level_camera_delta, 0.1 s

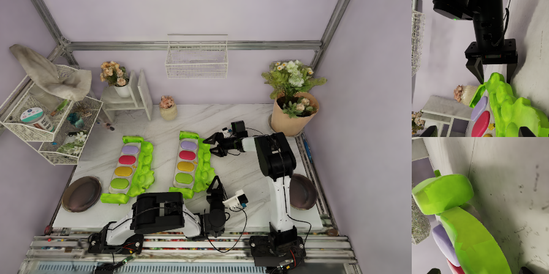R 3 858 575, -89 42 16, 37 89 -27, 60. L 45 797 354, 9 2 100, 27 96 -5, 61. Camera 894, -1 81 59, 100 1 0

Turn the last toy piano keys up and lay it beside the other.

R516497499506498499502 L500500500500500500501
